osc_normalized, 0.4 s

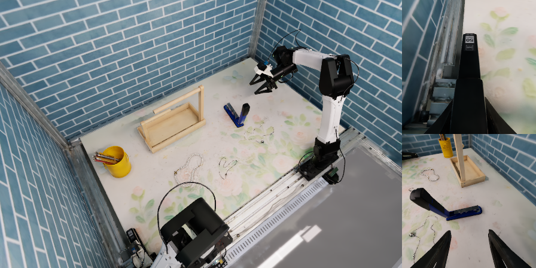R 422 -277 153, 29 80 -53, 94 -35 -1, 60. L 94 495 24, 69 2 -73, 3 -100 1, 37. Camera -116 403 934, 48 -33 -81, -57 -82 0

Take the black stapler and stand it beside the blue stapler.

[-0.128, 0.098, 0.061, 0.013, 0.000, 0.042, -0.33, 0.279, -0.214, 0.062, 0.009, 0.003, -0.252, 1.00]
